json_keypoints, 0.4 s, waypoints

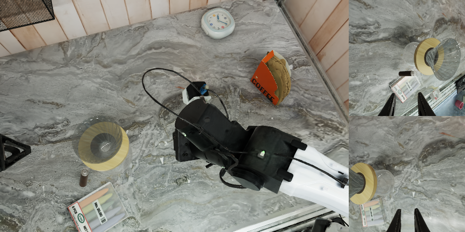R 314 -63 180, 52 31 -80, -6 -92 -39, 18. L 367 258 222, 17 -50 -85, -23 -86 46, 31. Camera 150 2 756, 34 -11 -93, -30 -95 0
{"right": {"points": [252.3, -100.0, 275.7, 315.6, -45.6, 187.4, 313.4, -80.5, 172.5]}, "left": {"points": [347.4, 318.7, 323.8, 361.3, 236.5, 233.8, 373.2, 280.4, 210.1]}}

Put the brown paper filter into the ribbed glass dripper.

{"right": {"points": [247.7, -153.6, 253.4, 322.8, -103.3, 172.3, 323.4, -138.5, 159.6]}, "left": {"points": [351.6, 326.5, 319.5, 363.7, 243.4, 229.9, 375.7, 288.0, 205.4]}}
